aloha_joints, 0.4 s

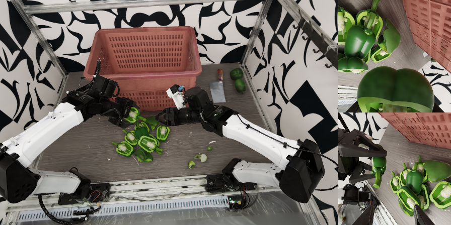R joints 40 61 45 -18 -24 34, 216 -37 227, 33 80 -50, 46 -60 -65, 52. L joints -31 75 65 -44 18 -93, 250 80 204, 26 -55 -79, 74 -41 53, 65. Camera -186 -45 841, 57 -3 -82, -7 -100 -2
[-0.541, 1.318, 1.127, -0.768, 0.315, -1.621, 0.70, 0.692, 1.062, 0.790, -0.306, -0.424, 0.596, 0.56]

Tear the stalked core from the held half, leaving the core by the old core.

[-0.563, 1.292, 1.117, -0.691, 0.319, -1.669, 0.66, 0.707, 1.082, 0.832, -0.274, -0.466, 0.616, 0.55]
